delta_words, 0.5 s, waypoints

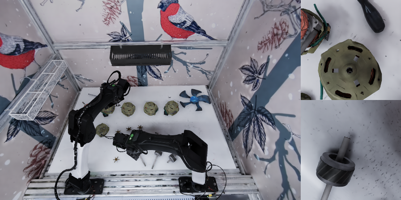R -73 787 291, 3 96 29, 57 -25 78, 64. L -277 715 582, -52 76 39, 70 11 71, 91. Camera 880, -1 77 64, 100 1 0

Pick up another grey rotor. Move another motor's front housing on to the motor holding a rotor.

R left 12 up 3 tipnear 3 cw 19 tipleft 16 open 1 L right 0 tipaway 0 open 1
